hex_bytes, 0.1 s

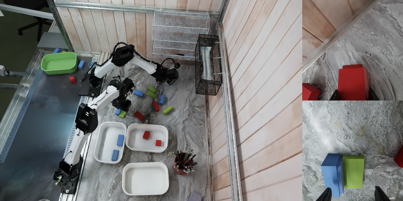R -175 1177 633, -1 100 -3, 89 0 -46, 56. L 146 1207 938, 38 62 68, 67 32 -67, 36. Camera 1233, 0 86 51, 100 0 0

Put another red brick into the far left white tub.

7FB8087C87F78237FC6738277F27E2800800800D5F
